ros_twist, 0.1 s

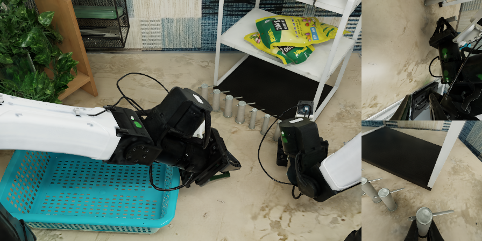R 325 -264 51, 84 -26 -47, -22 -97 13, 13. L 178 -78 141, 21 -72 -66, 12 -65 75, 28. Camera -244 0 713, 69 2 -72, 2 -100 -2

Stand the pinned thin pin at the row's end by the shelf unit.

right_twist: {linear: {x: -0.014, y: -0.007, z: -0.019}, angular: {x: -0.03, y: 0.06, z: 0.00}}
right_gripper: {position: 0.000}
left_twist: {linear: {x: 0.000, y: 0.000, z: 0.000}, angular: {x: 0.00, y: 0.00, z: 0.00}}
left_gripper: {position: 0.028}
